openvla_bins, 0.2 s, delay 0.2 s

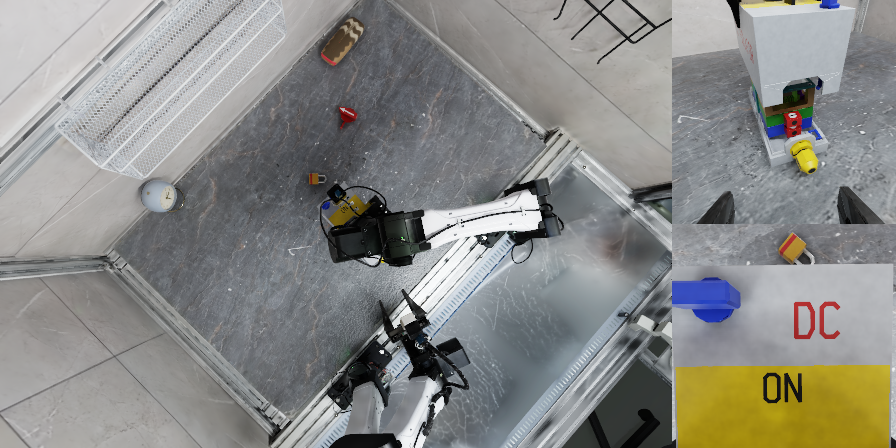R 45 -6 753, -25 -20 95, 73 -68 5, 88. L 145 193 800, -43 -87 26, 90 -43 4, 60. Camera 928, 0 -7 -100

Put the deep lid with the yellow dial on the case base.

128 128 128 128 128 128 123 128 128 128 128 128 128 159
